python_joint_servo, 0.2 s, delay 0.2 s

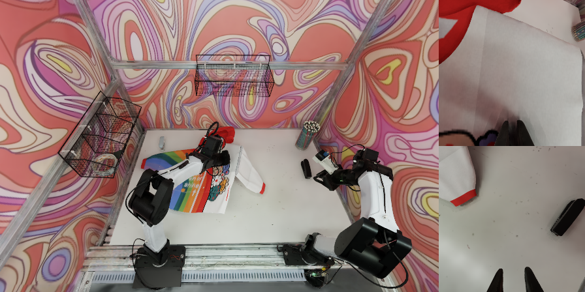R joints -31 74 66 -67 -31 -62, 261 -362 198, 46 33 -82, 57 -82 -2, 19. L joints -32 104 72 -13 12 -36, 404 17 139, 49 -54 -68, -16 -83 53, 7. Camera -126 66 878, 64 -1 -77, -1 -100 0
right.servo_j([-0.536, 1.283, 1.152, -1.173, -0.546, -1.076])
right.gripper.move(0.019)
left.servo_j([-0.566, 1.817, 1.263, -0.223, 0.203, -0.622])
left.gripper.move(0.007)

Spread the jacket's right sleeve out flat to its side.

right.gripper.move(0.020)
left.servo_j([-0.739, 2.016, 1.417, -0.323, -0.120, -0.633])
left.gripper.move(0.003)
